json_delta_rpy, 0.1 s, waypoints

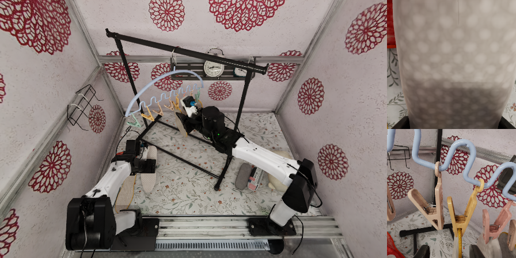R 372 95 386, 73 67 -11, 68 -72 13, 38. L 263 284 86, 36 -16 -92, -6 -99 14, 71. Camera -121 49 865, 64 0 -77, -1 -100 0

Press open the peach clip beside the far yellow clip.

{"right": {"position": {"x": 1.8, "y": -20.2, "z": 2.3}, "rotation": {"roll": 1.0, "pitch": -1.2, "yaw": 0.8}, "grip": 0.40}, "left": {"position": {"x": -41.9, "y": 19.7, "z": -17.6}, "rotation": {"roll": 3.8, "pitch": 14.1, "yaw": 5.9}, "grip": 0.71}}
